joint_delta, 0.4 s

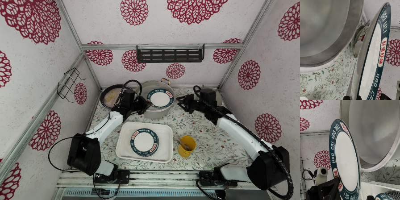R joints 19 79 64 -16 -26 74, 363 -94 268, 60 68 -43, -24 -36 -90, 34. L joints -18 85 62 -9 30 -74, 376 86 228, 53 -71 -46, 29 -35 89, 5. Camera -122 61 857, 64 3 -76, 2 -100 -2

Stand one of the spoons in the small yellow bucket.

R336573617187539119499 L500482510550514503495
